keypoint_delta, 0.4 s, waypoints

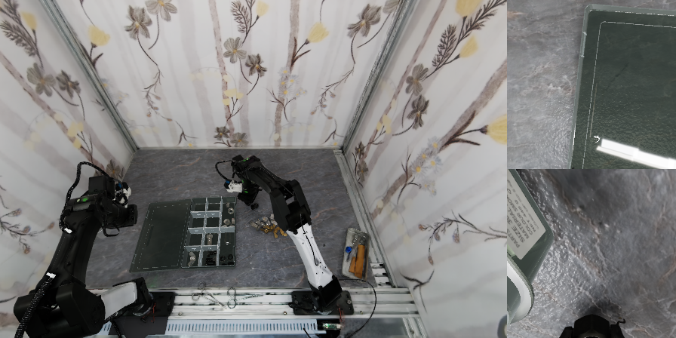R -23 862 526, -1 100 -2, 40 2 92, 20. L -441 725 366, -5 95 32, 99 0 16, 20. Camera 887, 0 77 64, 100 0 0

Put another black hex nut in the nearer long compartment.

R484434444499500521479499486 L500500500495500499504500501
